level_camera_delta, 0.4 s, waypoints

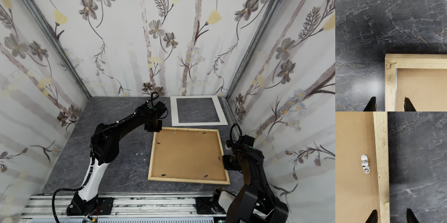R 339 749 236, 6 99 11, 100 -6 -5, 29. L -78 751 459, 3 99 17, 100 -2 -5, 30. Camera 803, 0 77 64, 100 -1 0

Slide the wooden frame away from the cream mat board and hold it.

R495515495492501504501 L499515499497500502499
